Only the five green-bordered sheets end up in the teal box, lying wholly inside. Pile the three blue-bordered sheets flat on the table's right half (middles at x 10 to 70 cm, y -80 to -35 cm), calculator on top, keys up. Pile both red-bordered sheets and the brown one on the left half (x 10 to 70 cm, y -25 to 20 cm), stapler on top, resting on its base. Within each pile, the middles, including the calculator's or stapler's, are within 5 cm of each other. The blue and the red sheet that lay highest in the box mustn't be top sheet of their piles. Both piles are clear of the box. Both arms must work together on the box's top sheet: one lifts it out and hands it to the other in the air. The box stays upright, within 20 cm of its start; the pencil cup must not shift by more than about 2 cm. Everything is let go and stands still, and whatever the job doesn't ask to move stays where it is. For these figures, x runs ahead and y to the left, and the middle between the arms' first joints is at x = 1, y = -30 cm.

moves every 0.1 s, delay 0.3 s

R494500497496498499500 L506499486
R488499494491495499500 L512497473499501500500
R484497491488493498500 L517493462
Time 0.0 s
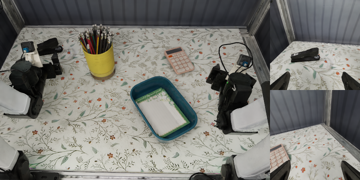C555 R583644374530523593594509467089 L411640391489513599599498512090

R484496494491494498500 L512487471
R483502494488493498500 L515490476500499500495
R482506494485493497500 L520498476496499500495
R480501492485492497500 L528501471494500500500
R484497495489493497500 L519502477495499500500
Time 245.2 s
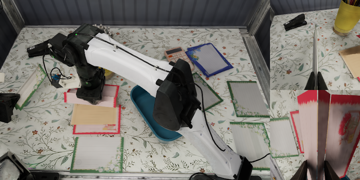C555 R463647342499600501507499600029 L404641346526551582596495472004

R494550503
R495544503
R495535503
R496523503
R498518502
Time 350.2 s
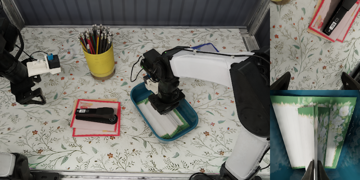C555 R522665343502600493585502553011 L426640346524597506543495410088

R500498503501501501516
R500498503501501500505
R500497501
R500498501
R500498501
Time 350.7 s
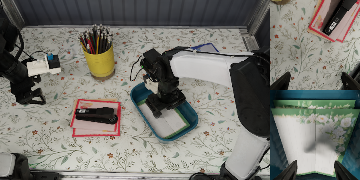C555 R522665344502600494585502552065 L426640346524597506543495410088

R500492501501500501518
R499487501501500501518
R499472502501500501515
R498458502501500501506
R499463501
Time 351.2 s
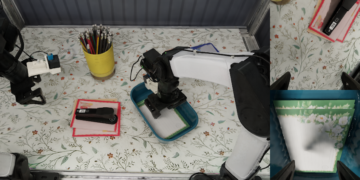C555 R522665344502600494586502552078 L426640346524597506543495410088

R502476498
R505491494
R504496495
R502496497
R501496499
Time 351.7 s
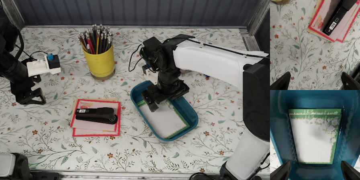C555 R521656345500600496586502551088 L426640346524597506543495410088

R500496500
R499497501
R499497501
hold
hold
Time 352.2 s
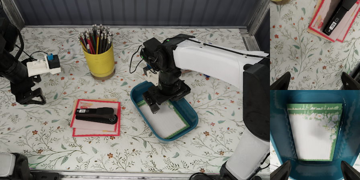C555 R522655344501600494586502551088 L426640346524597506543495410088

hold
hold
hold
hold
hold
R504500515501501501500
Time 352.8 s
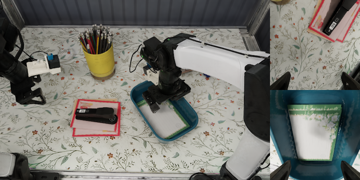C555 R522655344501600495586502551088 L426640346524597506543495410088

R509500529502502501500
R512501539503503501500
R513507541501501500500
R512512539500500499500
R512513539499499499500
R512511540500500500500
R512511541501500500500
